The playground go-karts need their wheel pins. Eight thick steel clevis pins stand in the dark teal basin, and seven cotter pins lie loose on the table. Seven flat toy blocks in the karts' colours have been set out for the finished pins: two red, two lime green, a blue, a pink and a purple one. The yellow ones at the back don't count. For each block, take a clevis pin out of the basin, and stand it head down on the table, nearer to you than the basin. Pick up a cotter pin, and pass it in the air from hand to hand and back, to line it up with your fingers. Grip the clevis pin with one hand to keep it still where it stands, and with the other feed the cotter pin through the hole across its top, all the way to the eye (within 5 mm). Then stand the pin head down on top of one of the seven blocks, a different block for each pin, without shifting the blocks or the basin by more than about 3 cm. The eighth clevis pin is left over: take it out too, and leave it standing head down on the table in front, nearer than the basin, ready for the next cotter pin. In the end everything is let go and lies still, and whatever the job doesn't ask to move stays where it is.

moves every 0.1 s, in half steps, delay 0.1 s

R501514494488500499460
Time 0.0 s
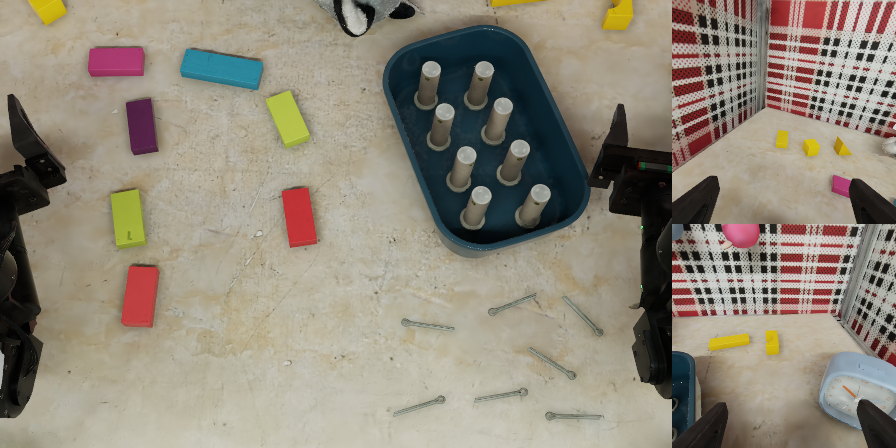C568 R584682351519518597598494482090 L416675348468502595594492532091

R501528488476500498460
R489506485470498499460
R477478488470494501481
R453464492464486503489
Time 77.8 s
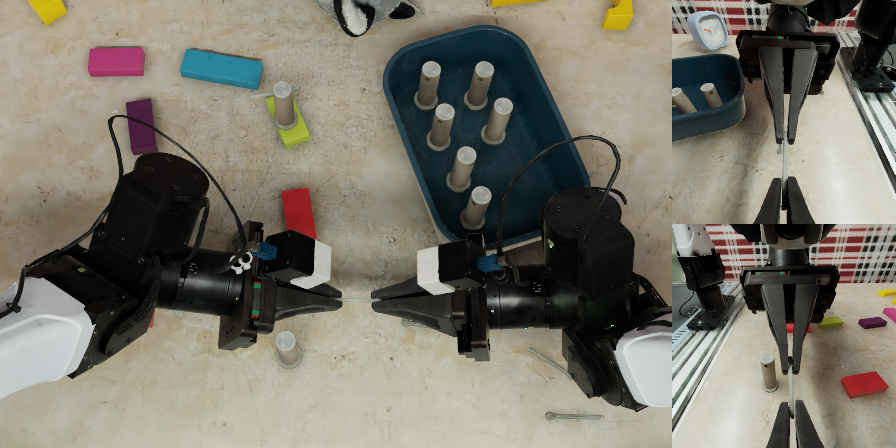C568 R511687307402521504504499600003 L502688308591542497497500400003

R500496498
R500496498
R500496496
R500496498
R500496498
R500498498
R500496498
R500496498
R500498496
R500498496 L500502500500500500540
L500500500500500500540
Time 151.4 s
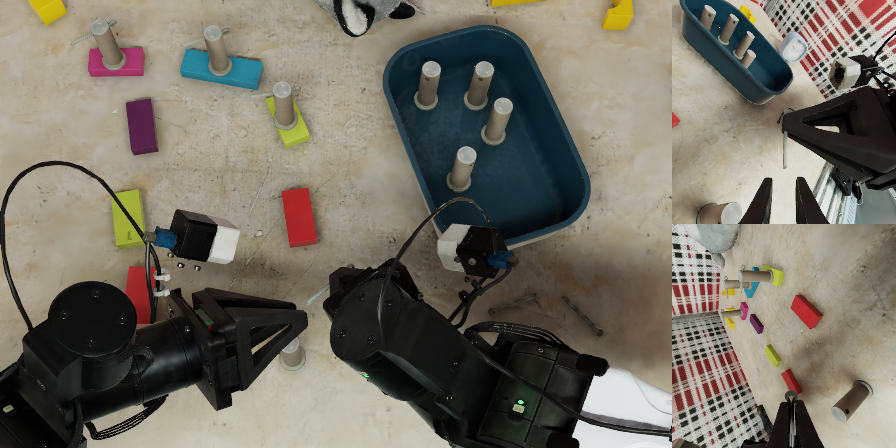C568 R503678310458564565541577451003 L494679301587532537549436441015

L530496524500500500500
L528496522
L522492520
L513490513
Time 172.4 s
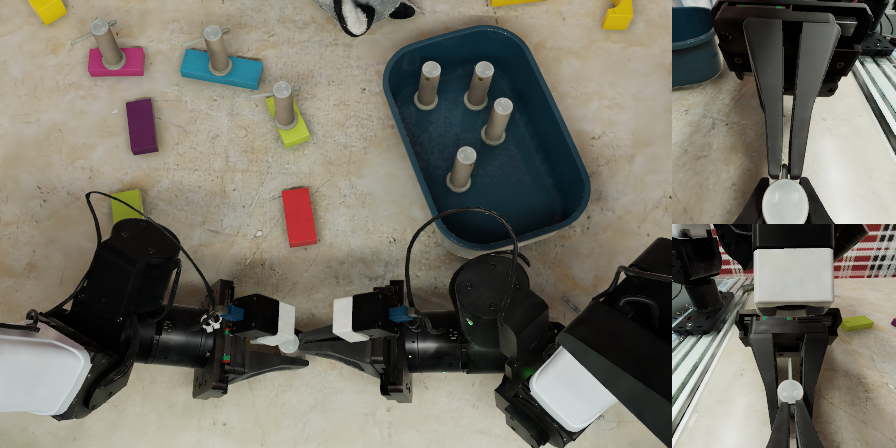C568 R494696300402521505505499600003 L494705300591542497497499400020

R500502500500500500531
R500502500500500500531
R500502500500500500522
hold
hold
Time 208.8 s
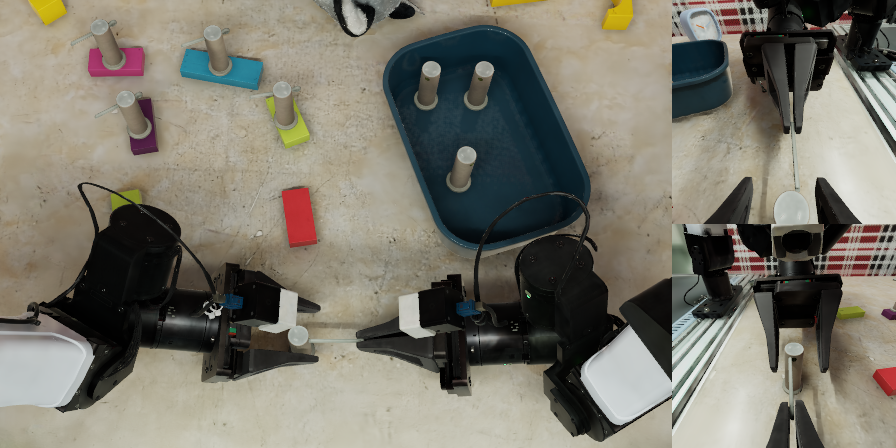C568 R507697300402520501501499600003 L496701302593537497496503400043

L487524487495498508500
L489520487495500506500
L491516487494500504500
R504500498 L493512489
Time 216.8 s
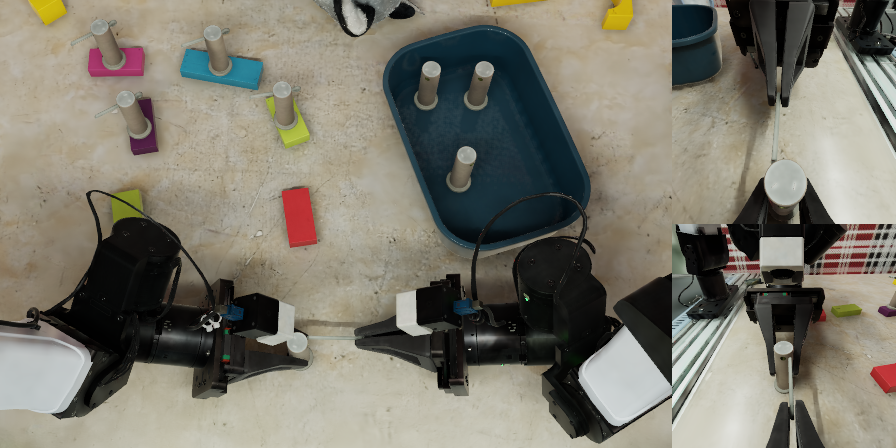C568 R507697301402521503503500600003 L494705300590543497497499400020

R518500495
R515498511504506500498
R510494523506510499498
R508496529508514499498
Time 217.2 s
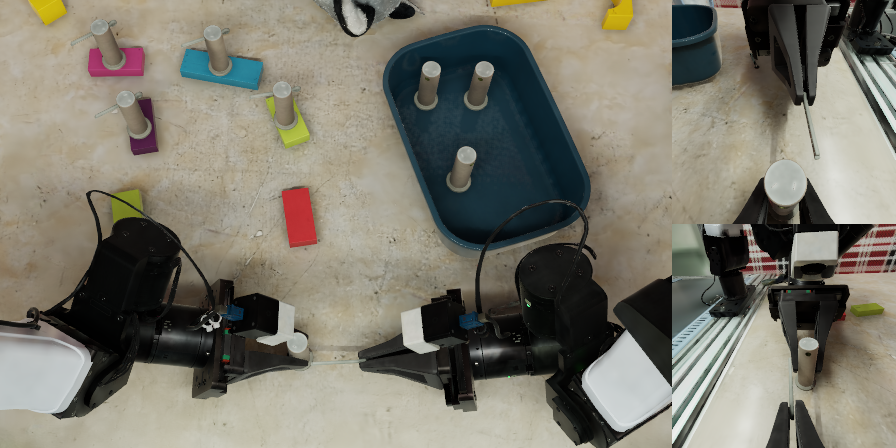C568 R508698296402520495495503600003 L494705300590543497497499400020

R507496532508514497498
R507496534508516497498
R507496532506514498498
R504500528504514498498
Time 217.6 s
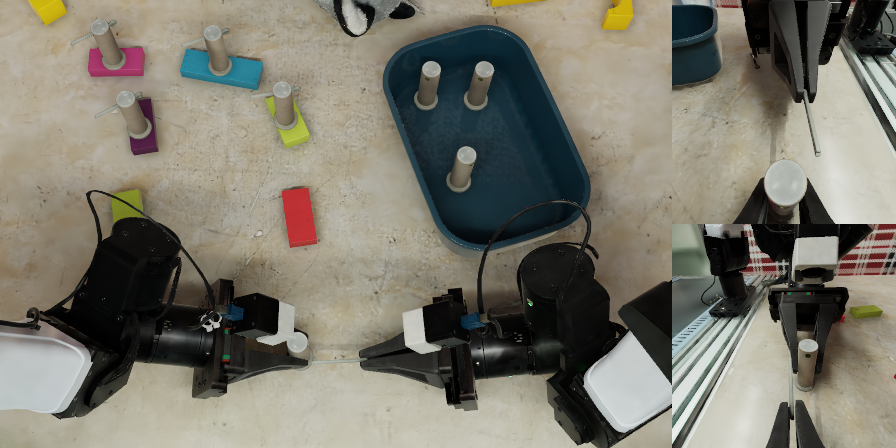C568 R508697297402520496496501600003 L494705300590543497497499400020

R502504518502510498498
R499502512
R499500506
hold
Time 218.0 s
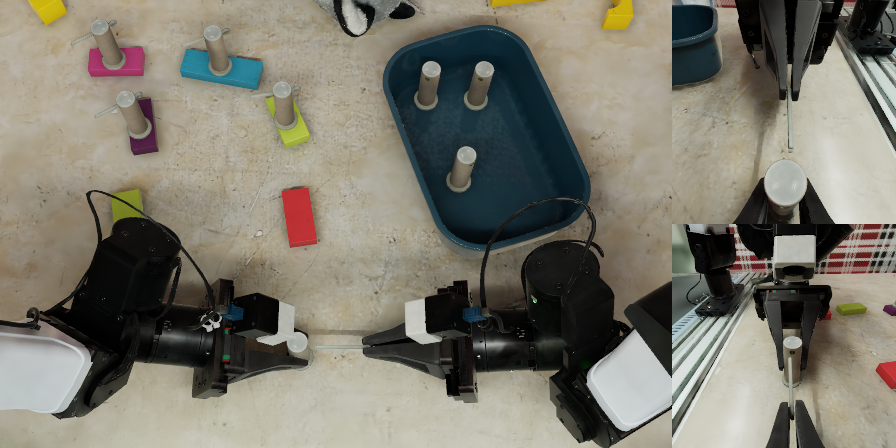C568 R509697299402521502502500600003 L494705300590543497497499400020

hold
hold
hold
hold
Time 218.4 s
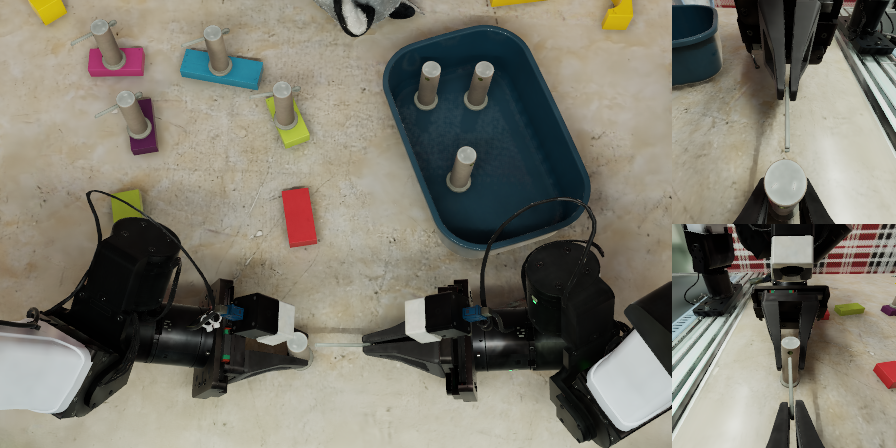C568 R509697300402521502502499600003 L494705300590543497497499400020

hold
hold
hold
hold
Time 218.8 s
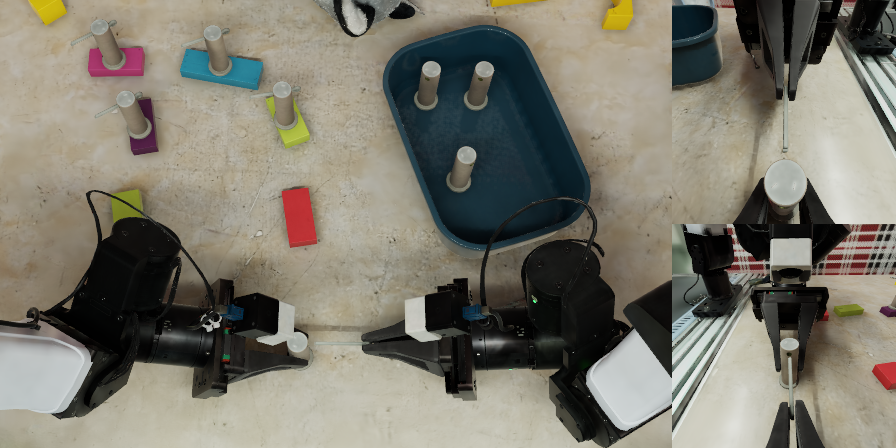C568 R509697300402521502502499600003 L494705300590543497497499400020

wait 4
R498500498
hold
R496500500
hold
R496500500
R496500498
R496500498
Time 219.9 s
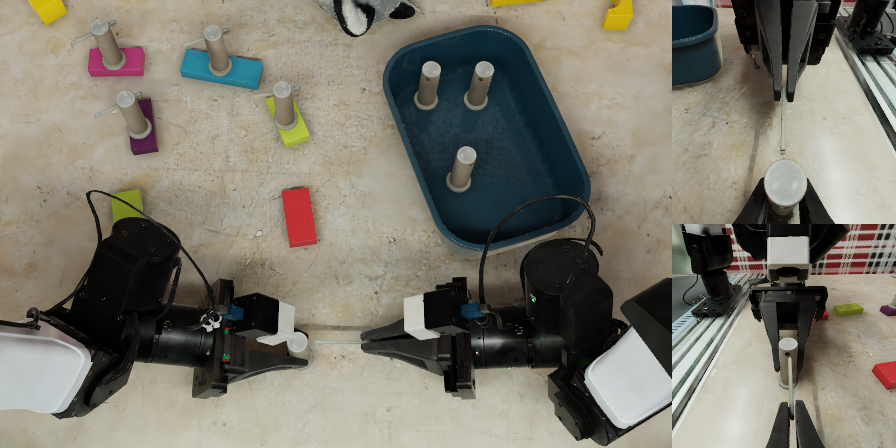C568 R509697300402521502502500600003 L494705300590543497497499400020

hold
hold
hold
hold
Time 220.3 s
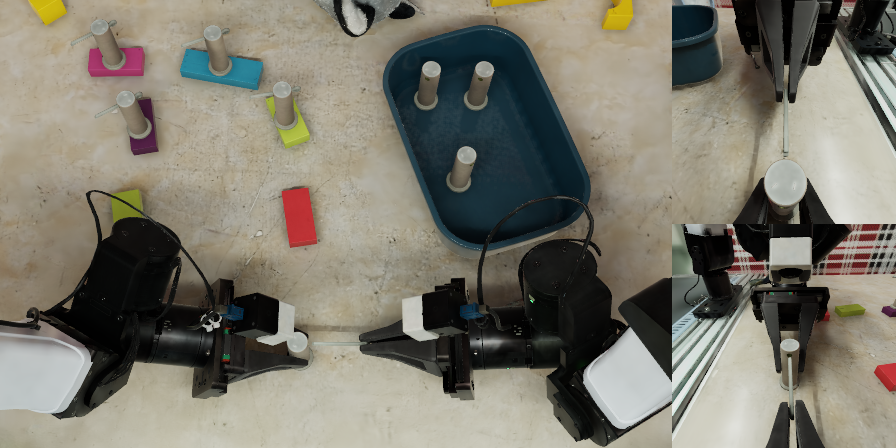C568 R508697300402520502502500600003 L494705300590543497497499400020

hold
hold
hold
R498500500
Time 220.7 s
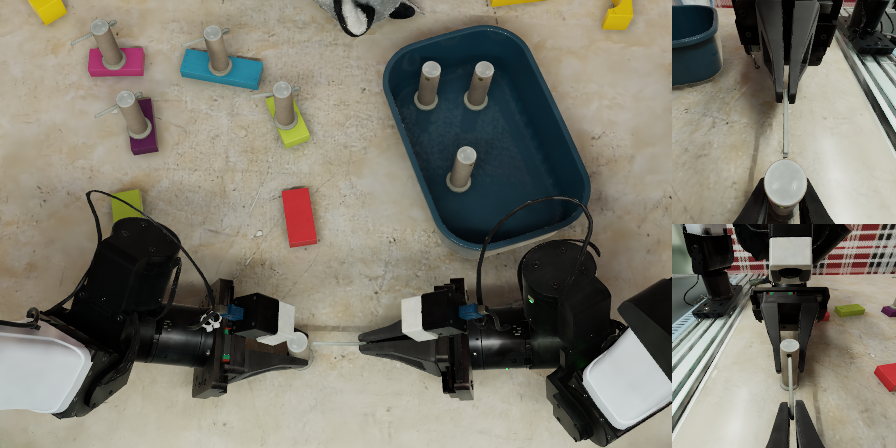C568 R508697300402521502502500600003 L494705300590543497497499400020

hold
R496500500
hold
R496498500
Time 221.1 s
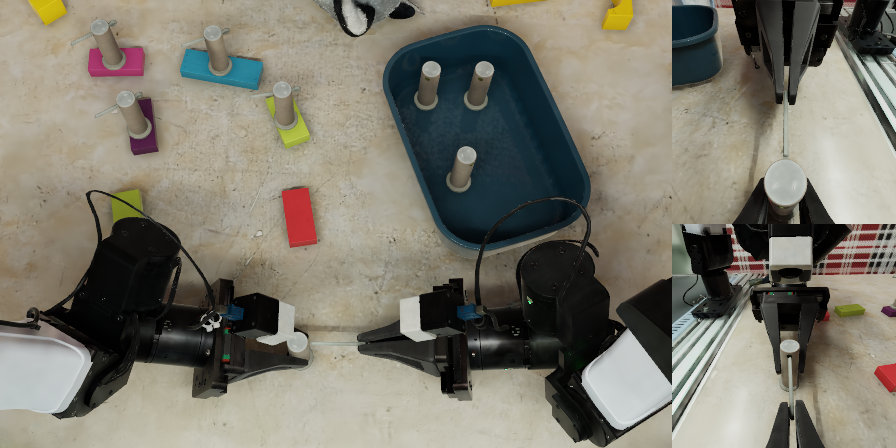C568 R508697300402521502502500600003 L494705300590543497497499400020

hold
R498498500
R498498500
R498498500
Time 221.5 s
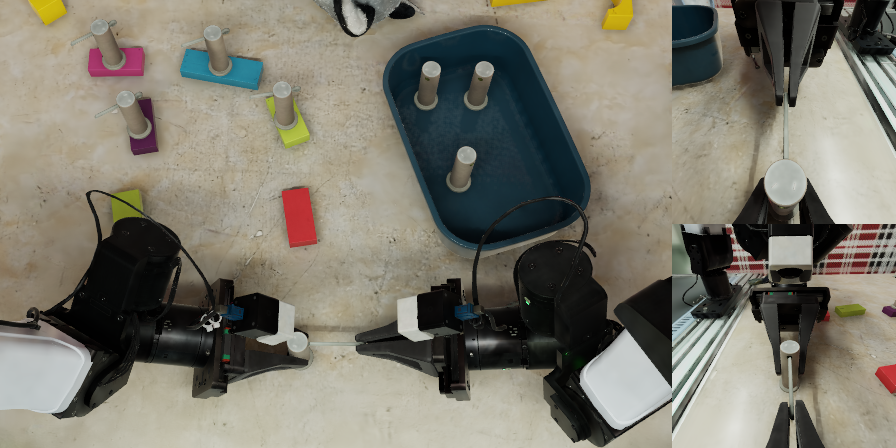C568 R507697300402521502502500600003 L494705300590543497497499400020

R498498500
R498498500
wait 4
R498500500
R496500500
hold
R498502500
hold
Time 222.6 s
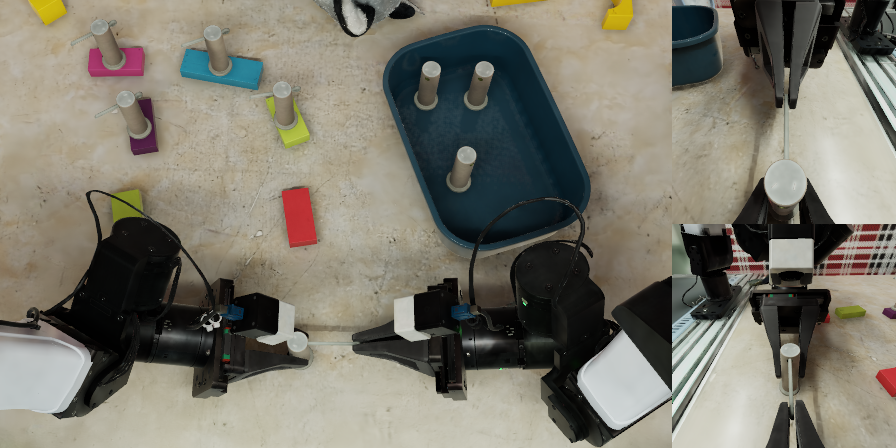C568 R507697300402521502502499600003 L494705300590542497497499400020

hold
hold
hold
hold
hold
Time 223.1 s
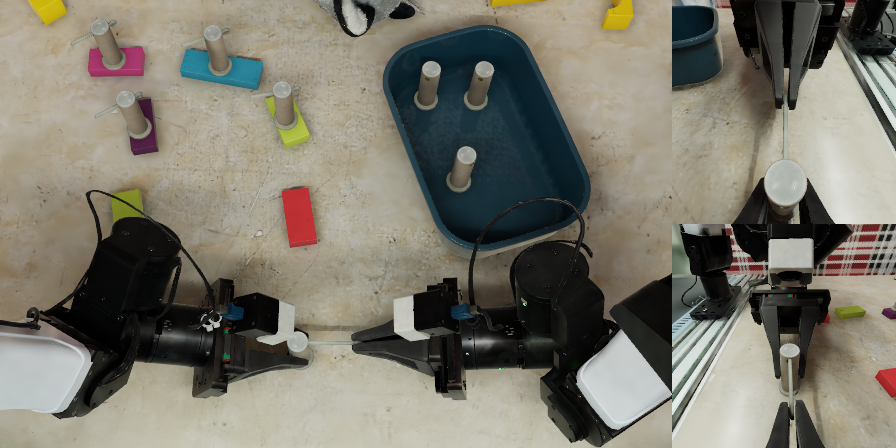C568 R506697300402520502502499600003 L494705300590542497497499400020

R498500502
R494500502
R488500503
R484502503498502500498
R478502504
R476502504
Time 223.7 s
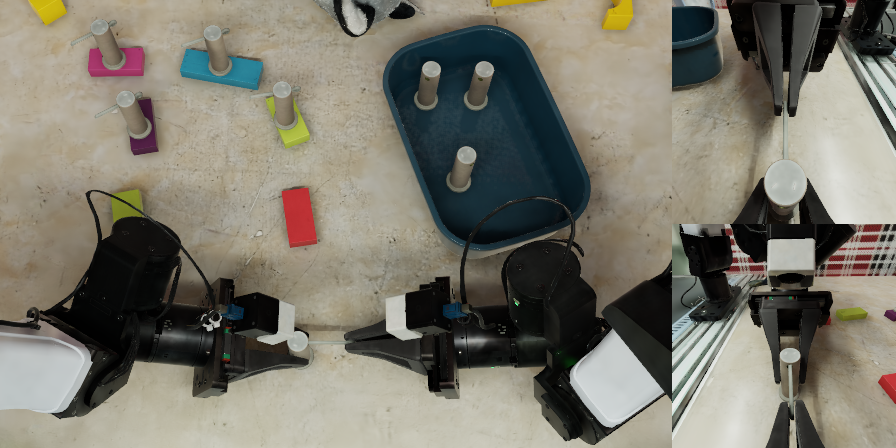C568 R504697300402520502502499600003 L494705300591542497497499400020

R474500504
R474500502
R472500500
R474500500
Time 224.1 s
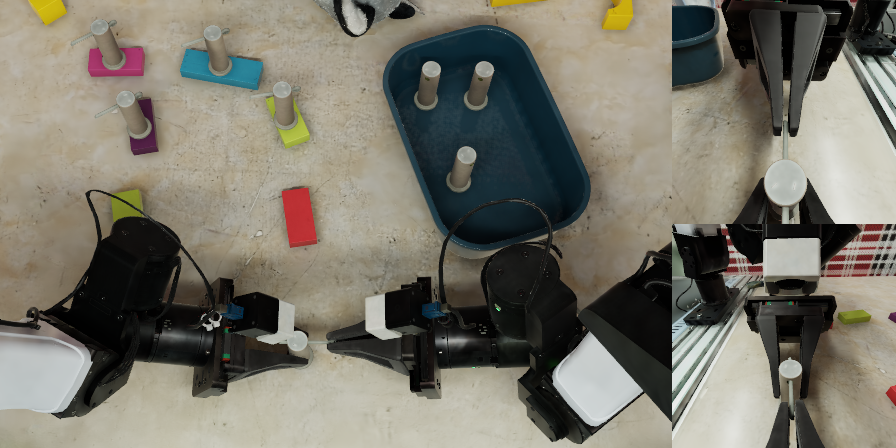C568 R500697300402520502502500600003 L494705300590542497497499400020

R478500500
R484500499
R488500499500500500498
R492500499
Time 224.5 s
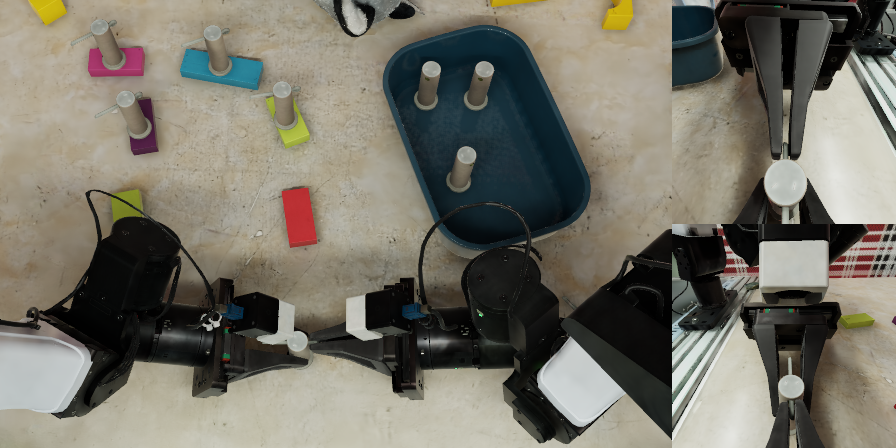C568 R496697300402520503503499600003 L494705300591542497497499400020

R496502498
hold
hold
hold
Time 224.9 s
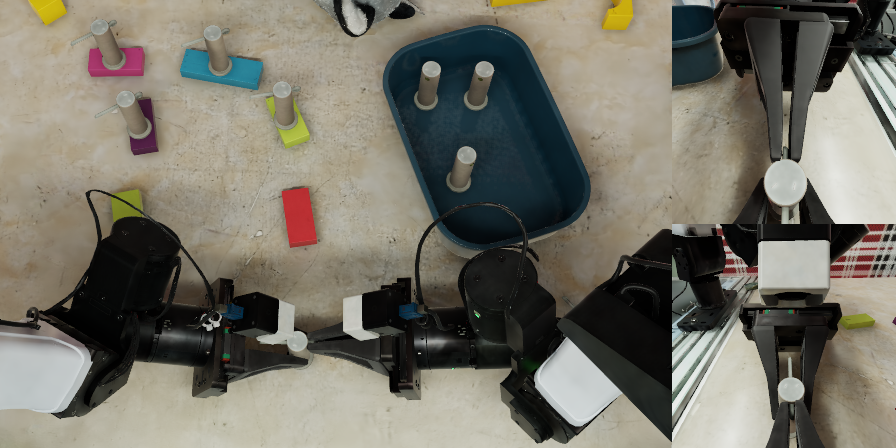C568 R496697300402520503503500600003 L494705300590542497497499400020

hold
R498500498500498500531
R498500500500498500531
R498500500500498498522
hold
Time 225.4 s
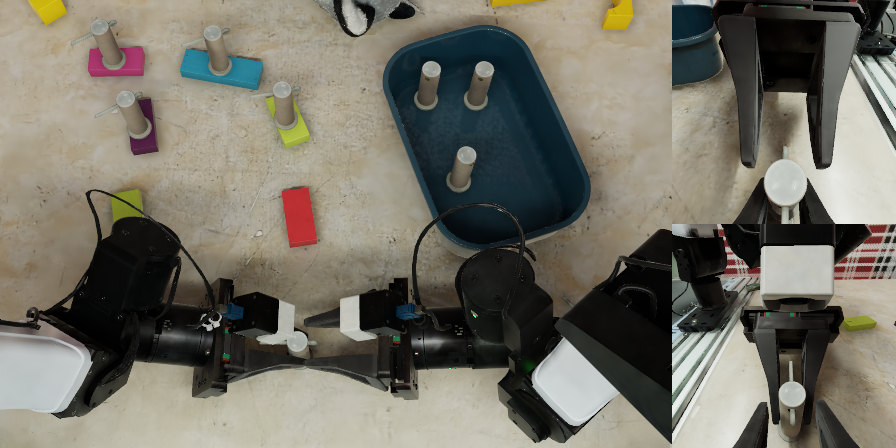C568 R495697300402520502502499600032 L494705300590543497497499400020

R504504498
R504502500
R515504491498496496500
R529508482496490494500
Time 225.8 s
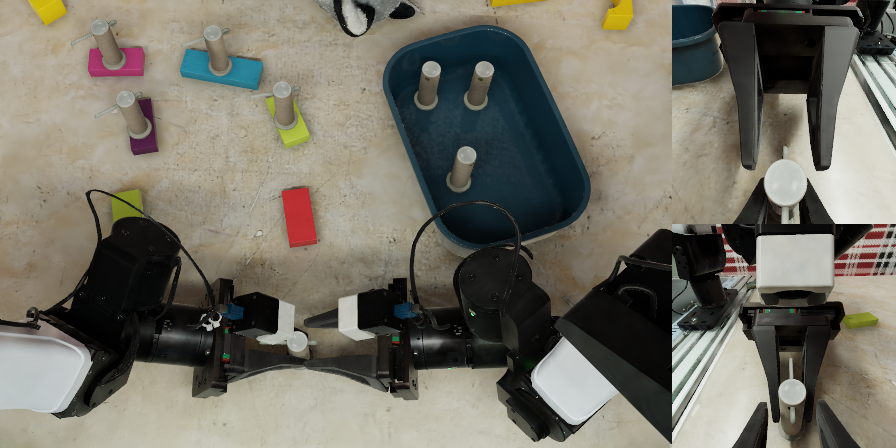C568 R495698300402521502502500600033 L494705300590543497497499400020

R559514483483498487500
R584522491470506480500
R583482509468520477500 L498500494496500502490
R570446518470528474500 L495500488490500505490
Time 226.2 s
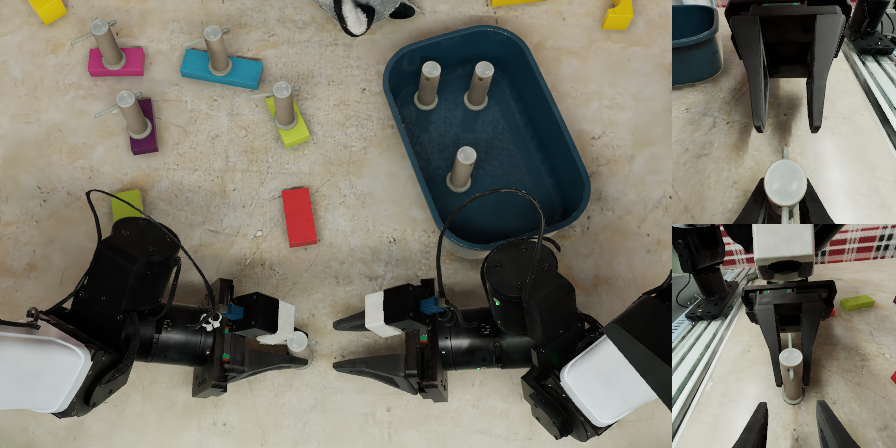C568 R504699301404527503505507600033 L494705300590543497497499400020

R557422531471538470500 L493480489490502505490
R554432548469548464500 L493462491492502505490
R560478567456558456500 L493448509496502502490
R568514573448564450500 L492444523500502500490
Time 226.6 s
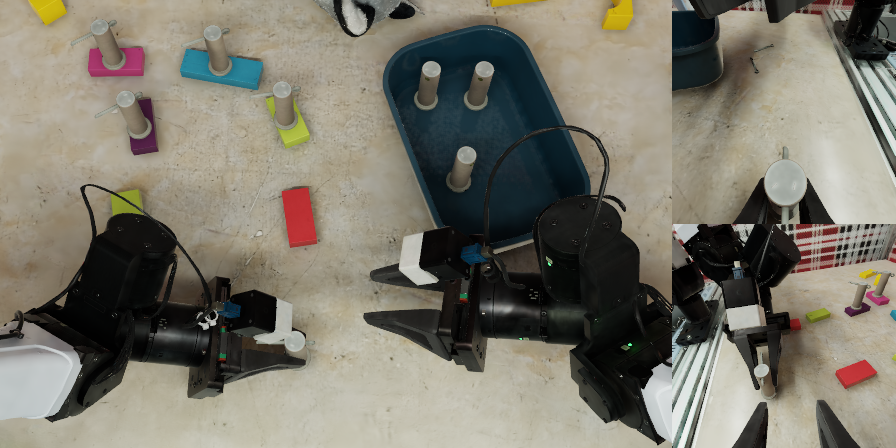C568 R511679308407533519523508597033 L493700300590543497497499400020

R572540574445568446500 L484462546496500500490
R574542570449568446500 L477478556494498502490
R574538572455568446500 L473494566492496503490
R576536574459568445500 L473508566490496503490
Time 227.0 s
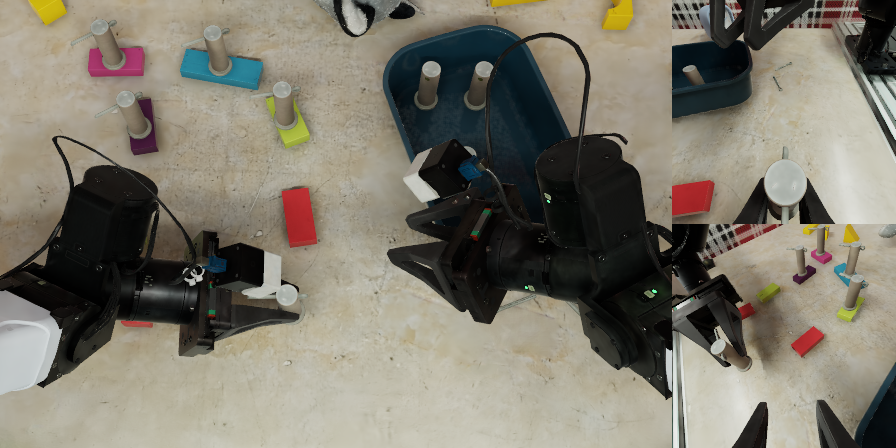C568 R518678320426557535553518583033 L492692310591541502500504400020

R577530576465566447500 L471518567488496503490
R577524578469562446500 L472516569488496501490
R571516586476556452500 L474512568490498501490
R568512597482552455500 L477508564492498499490
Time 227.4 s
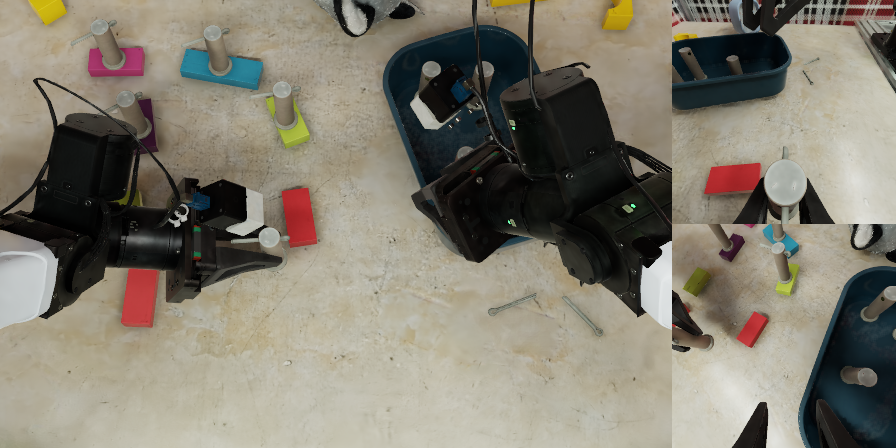C568 R525680334453578542577513562033 L487692324590542506506502400020

R561524585487542465500 L480508554492500499490
R554538572490534473500 L484510544492502499490
R543548535490522481500 L487510531490502499490
R531548513493514487500 L490510519490502499490
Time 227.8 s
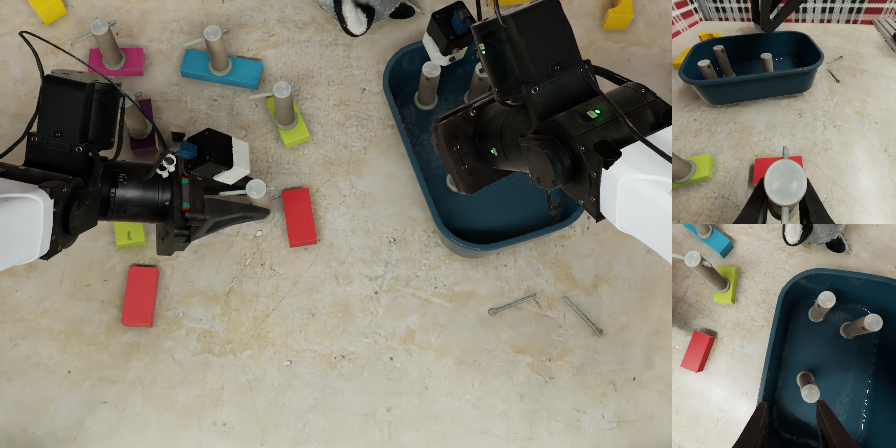C568 R532683347474586544588503547033 L484692335590543509509503400020

R520528504497510492500 L494510504490504499490
R514518503498508494500 L498510496490504499490
R510514505500506496500 L499510492490504497490
R510512505500506498500 L499510492490502497490
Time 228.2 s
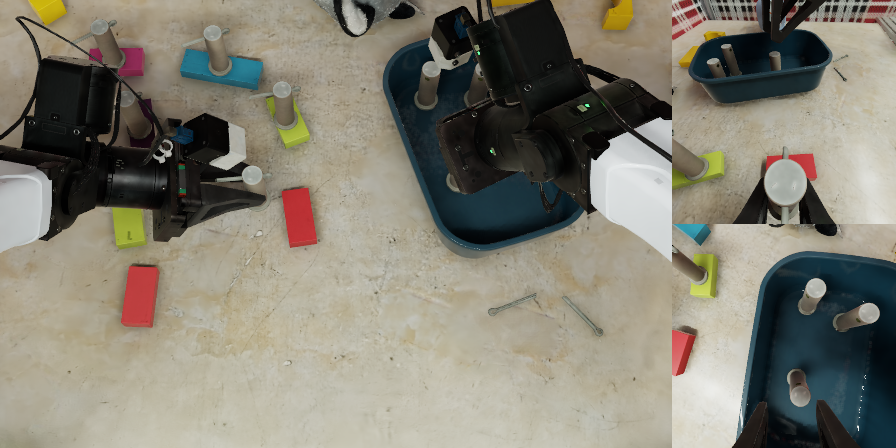C568 R534687348478588542590501544033 L483692338590543509509504400020

R508510503500506498500 L499510492490502497490
R508510503500506498500 L499510492490502499490
R508510503 L499508494490502499490
R506508503 L500504496494502499490
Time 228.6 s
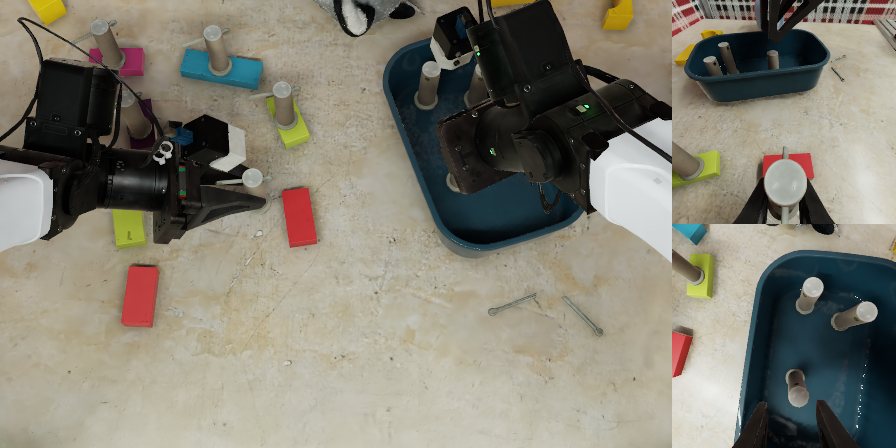C568 R534687348479588543590500543033 L483693337590543508508501400020

R504506504
R502502502
hold
hold
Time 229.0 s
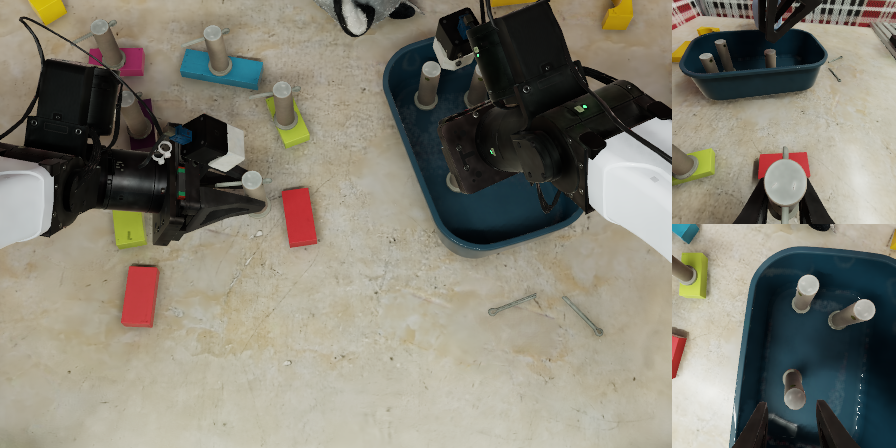C568 R535688348480588543591500542033 L483694336590542506507499400020

hold
R499506508504500502500 L509500509502496500490
R500514518506498503500 L517500517504494500490
R503540512504498502500 L539506515
R504562506500498500500 L557514509504498500490
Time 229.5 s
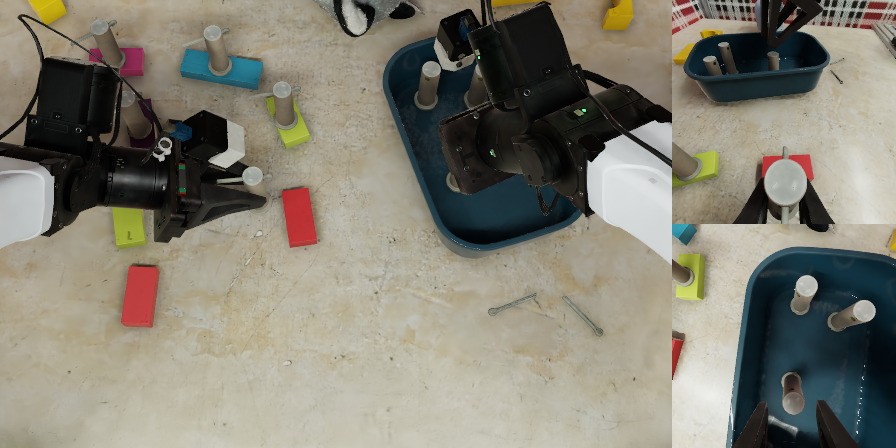C568 R535690349480588544591500541033 L484693338591541507508500400020

R502558498 L556530501502500502490
R498542498498496500500 L542542500500498504490
R495512506 L519540506501494506490
R493496509504496502500 L507534507501492506490
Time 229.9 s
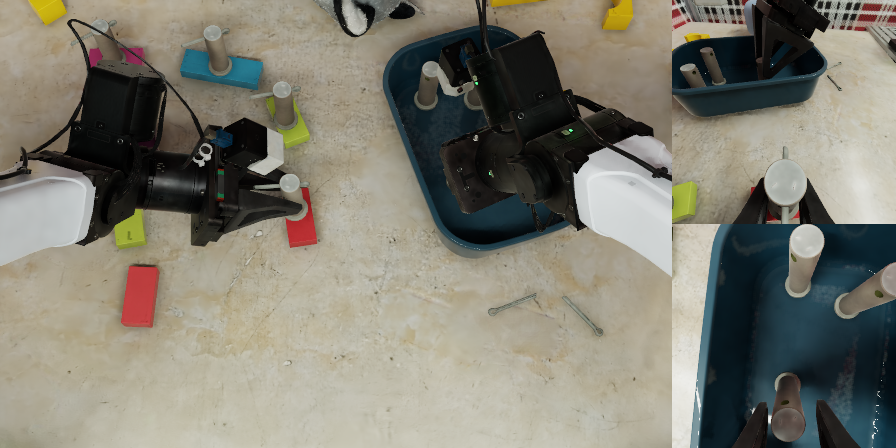C568 R537700348482589541592500540033 L493696337592540504504499400020

R495494506 L501528506502492506490
R496496502 L498528502500494504490
R496496502 L498524500500494504490
R496496502 L498520500501494506490
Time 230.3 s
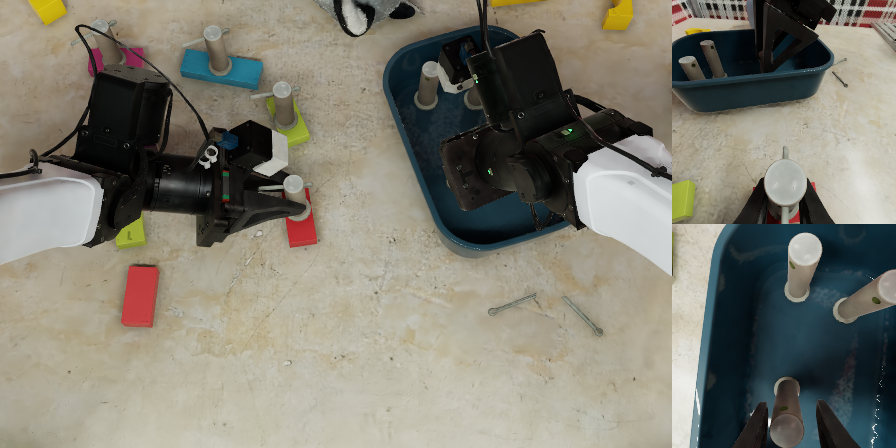C568 R537700349482589542592500540033 L493699338591540505506499400020

R496496502 L498516498501494506490
R496496502 L498514500502494504490
R496496502 L498512500502494504490
R496496502 L498512500500496504490
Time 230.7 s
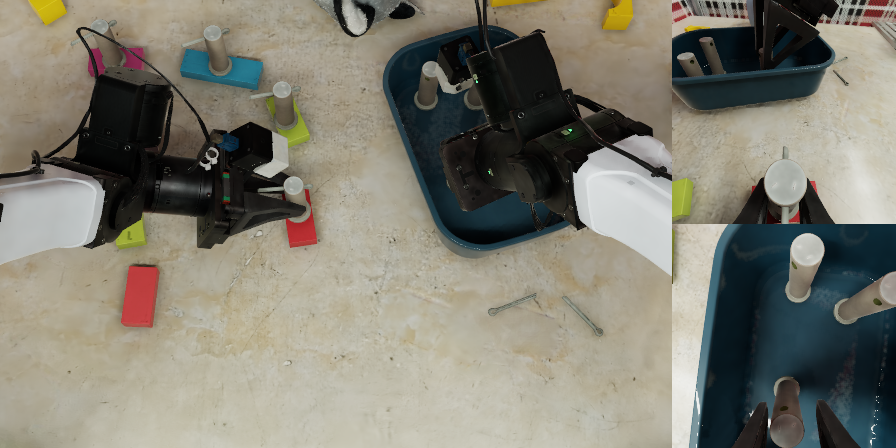C568 R537700349482589542591499541033 L493700337591540505506499400020

R496498502 L498510500500496504490
R496498502 L500506502
R496496502 L500504500
R498496502
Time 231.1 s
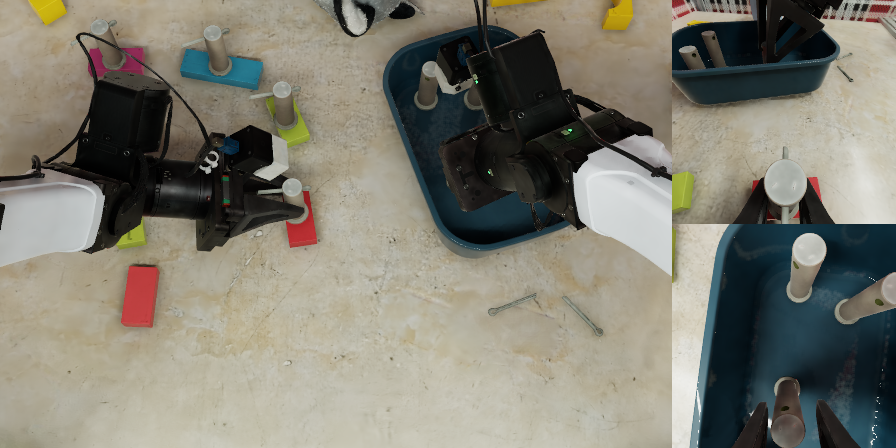C568 R536700348481589542591499542033 L492701338591542507508499400020

R498496502
hold
hold
hold
R500500500500500500468 L500500498500500500519
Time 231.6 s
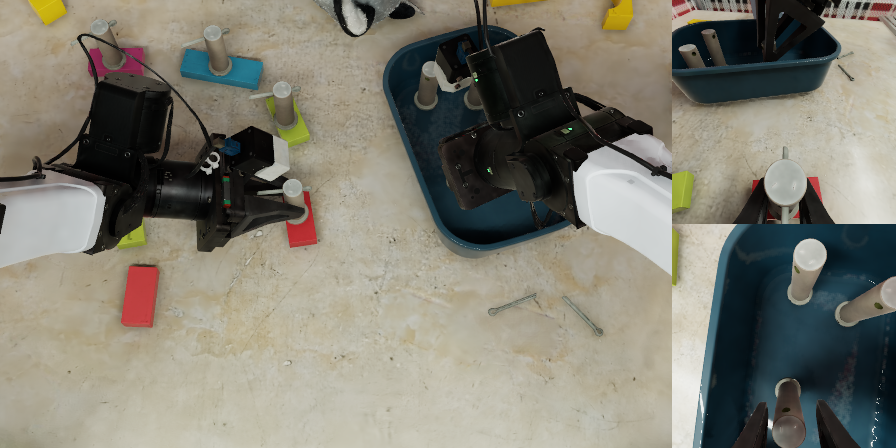C568 R536699349481588543591500542033 L492701338590542507508499400020

R500500500500500500467 L500500498500500500519
R502500500500502500482 L500500498500500500517
R502500500500502498481
R502500500502502500481
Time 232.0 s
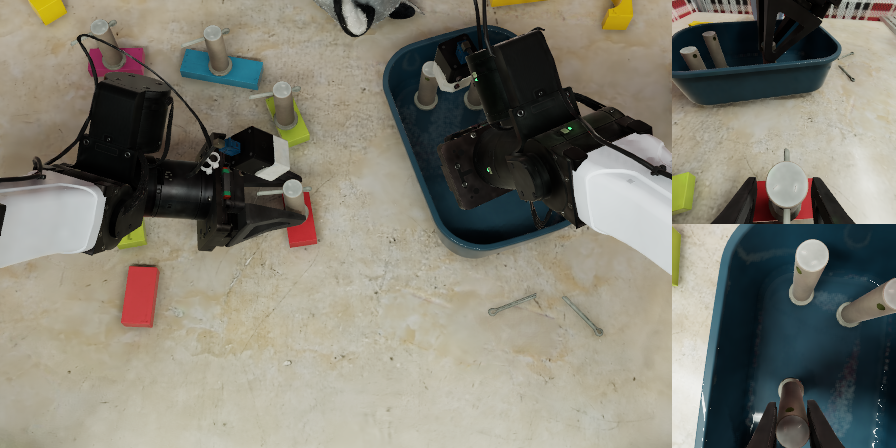C568 R536699349480588542591500542020 L492701338591542507508500400037

hold
R505496490496500496490 L493496489492502503500
R508492481492500495490 L486490477486504505500
R510464477490500495490 L474456478484502503500
R510440473490498495490 L467414487488500499500
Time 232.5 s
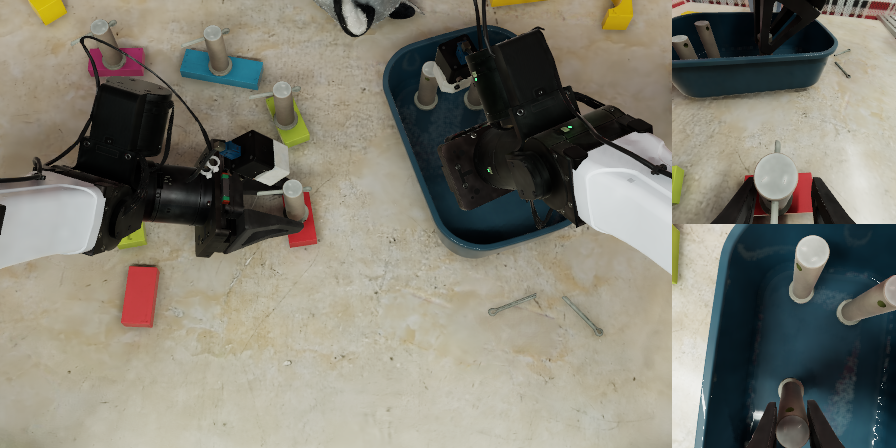C568 R536699348481589541591500542020 L492702335590544505508495400037

R503396484496494498490 L451380492487490493500
R498360494504490502490 L437366493483482489500
R490352495508484503490 L423396464463468487500
R483368487510480505490 L413428441445460485500
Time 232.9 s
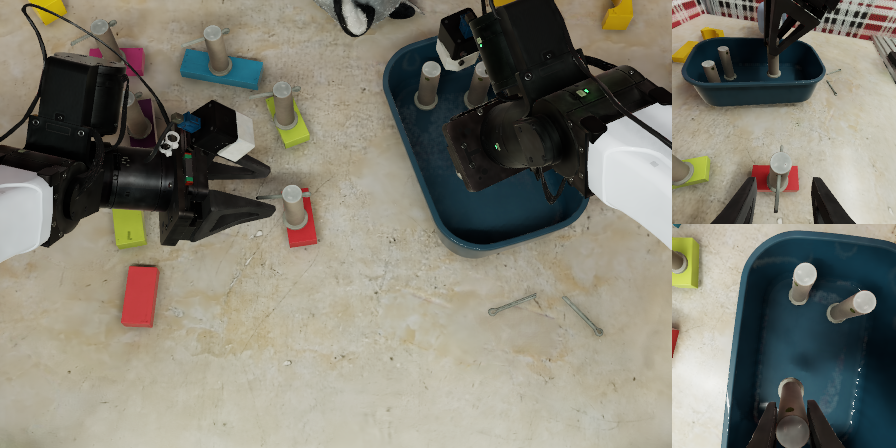C568 R536686349482590539590499544020 L484686335590542509514491401037

R466416453502470502490 L411460415428454480500
R448452426498464500490 L412474409422452476500
R424474404498452500490 L418474409427454472500
R407478393500444502490 L420472410433456471500
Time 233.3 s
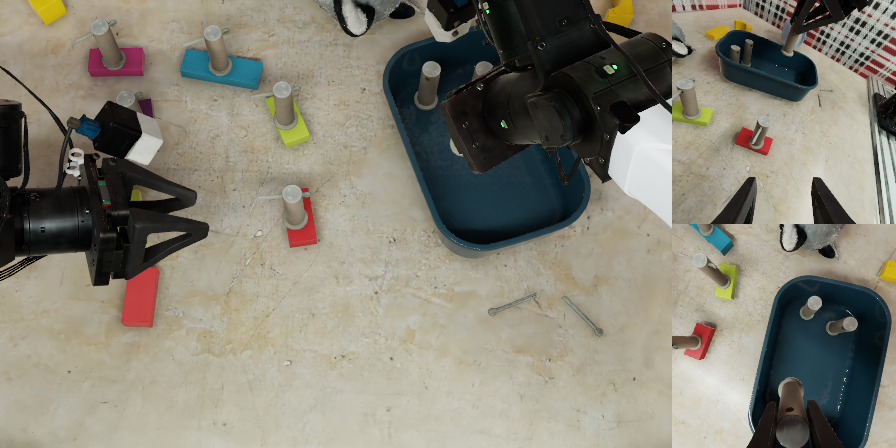C568 R531673345476589540584498554020 L469678324590539521536463414037

R405484392502440506490 L425470424449462472500
R405490394502438506490 L433472437460466475500
R409508399502438506490 L450478454472478480500
R410520403504438506490 L465484467481486486500
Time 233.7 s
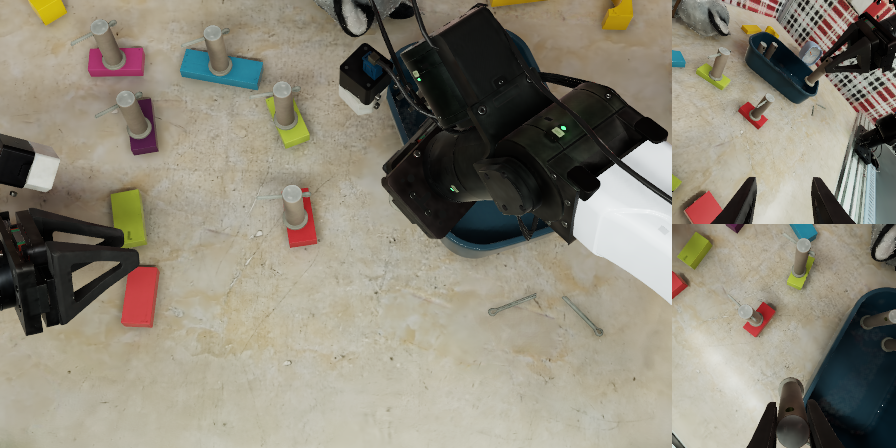C568 R516673330465589531565499576020 L456674315587535535549442435037

R412532405504442506490 L486488475487496489500
R410536409505444508490 L497486486495500492500
R406538414507448511490 L501484492
R403546416505452512490 L500482498
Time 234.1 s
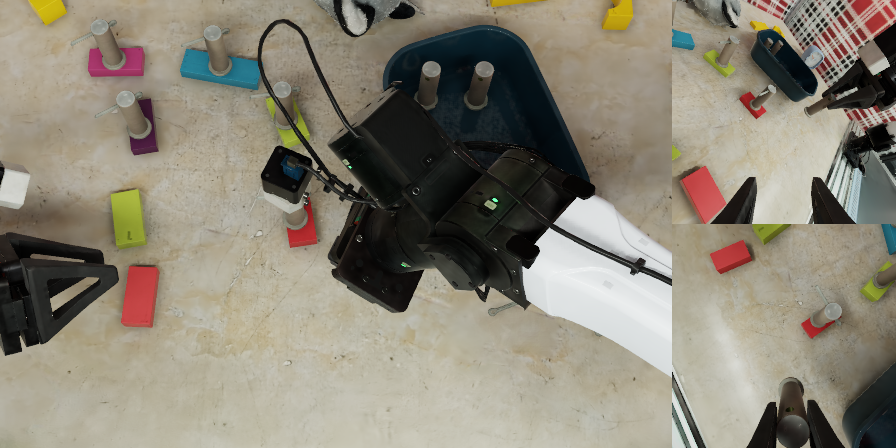C568 R503679315459589520540498592020 L453674311587534536550436442037

R418564427503462508490 L498482500
R433576437501470506490 L498482500
R461572461498482504490 L498486502
R478562478498488504490 L500492500
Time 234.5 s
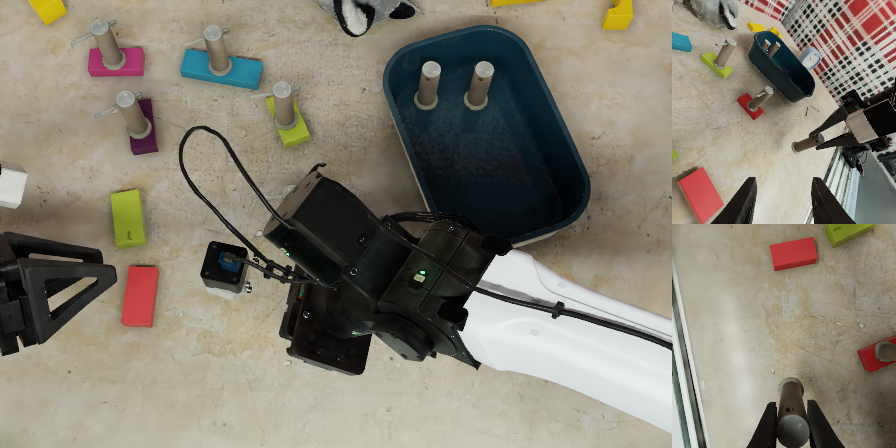C568 R492690303456589512522498597020 L453673311587533536549435441037

R483542491501494506490
R485530493501494508490
R489522493501494506490
R493522491498494504490
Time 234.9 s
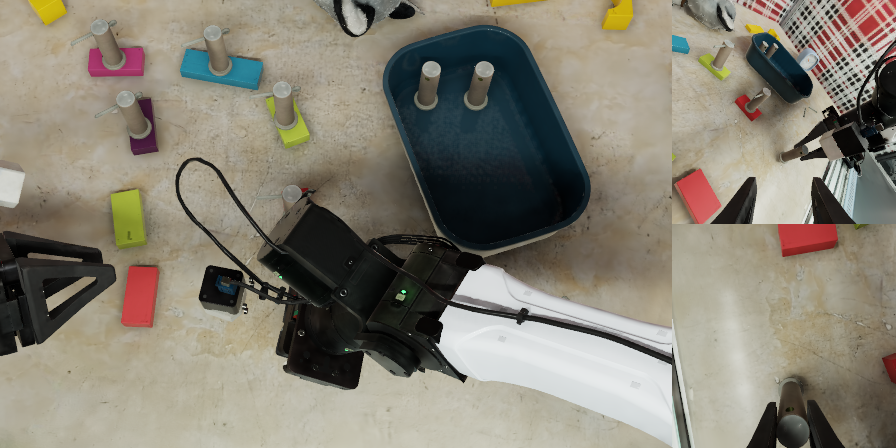C568 R491697302456589511521499598020 L453672311588532536548435441037

R495518488498494504490
R495512488498494502490
R495508488498496502490
R495506488498496504490
